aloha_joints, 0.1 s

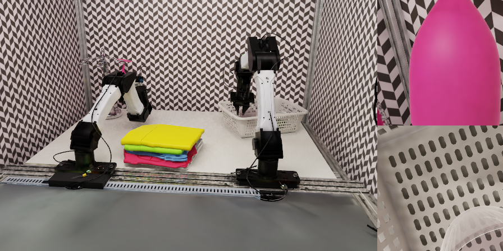R joints 9 114 89 -43 1 8, 459 -238 91, 35 3 -93, 2 -100 -2, 15. L joints -11 151 91 81 -52 28, 606 324 133, 72 66 20, 69 -69 -20, 89. Camera -955 -148 541, 93 10 -34, 10 -99 0
[-0.192, 2.633, 1.583, 1.411, -0.900, 0.490, 0.99, 0.163, 1.991, 1.547, -0.750, 0.023, 0.131, 0.17]

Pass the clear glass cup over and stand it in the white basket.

[-0.192, 2.640, 1.595, 1.428, -0.887, 0.504, 1.00, 0.163, 2.021, 1.552, -0.797, 0.033, 0.140, 0.25]
